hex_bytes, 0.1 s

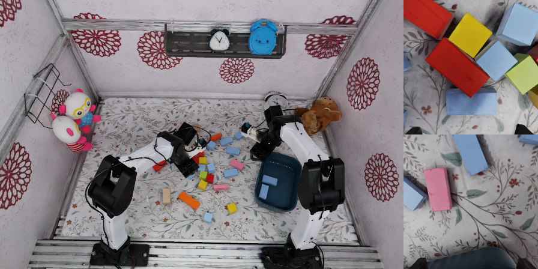R 236 873 522, -22 97 13, 62 3 79, 74. L -56 911 477, 19 97 16, 61 1 -79, 75. Camera 981, 0 82 57, 100 -1 0

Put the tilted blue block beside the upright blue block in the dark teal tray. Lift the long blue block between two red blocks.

87B8708657EA81B8452A2800800800800800800271
